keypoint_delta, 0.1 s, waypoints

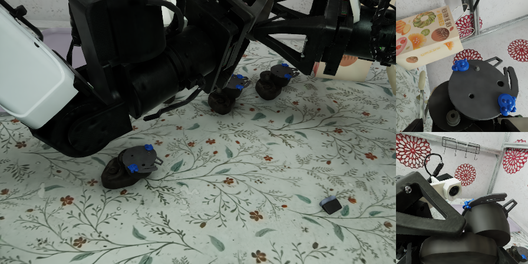R 95 167 412, -95 -2 30, 30 -17 94, 65. L 67 172 415, 71 -10 70, 16 -94 -30, 69. Camera 413, 2 65 76, 100 -3 0

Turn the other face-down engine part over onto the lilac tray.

R500501499513493541489507465 L500500500493538512507462487
